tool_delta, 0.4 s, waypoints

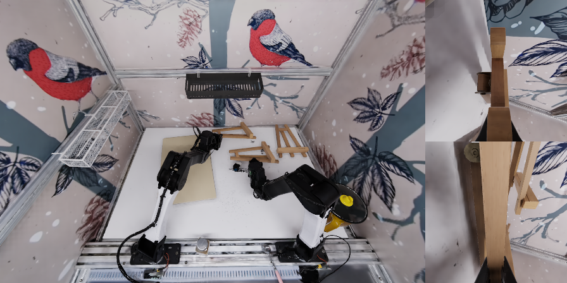R 232 742 476, 16 32 93, -1 -94 33, 13. L 47 725 648, 55 30 78, 6 -94 33, 13. Camera 797, -1 77 64, 100 1 0

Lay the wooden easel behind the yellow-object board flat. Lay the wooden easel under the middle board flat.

R500500501500499503487 L499493500503499499487
